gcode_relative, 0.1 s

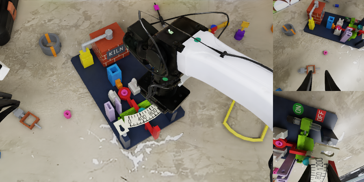R 284 -58 109, -2 1 -100, -70 -72 1, 30. L 262 267 185, 55 -48 -68, -65 -76 1, 22. Camera 11 17 709, 46 -3 -89, -3 -100 2

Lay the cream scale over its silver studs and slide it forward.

T1 G91 G1 X-0.6 Y-0.7 Z-2.7 A-0.1 B0.1 C0.1 S0.0
T2 G91 G1 X0.0 Y0.0 Z0.0 A0.0 B0.0 C0.0 S22.9
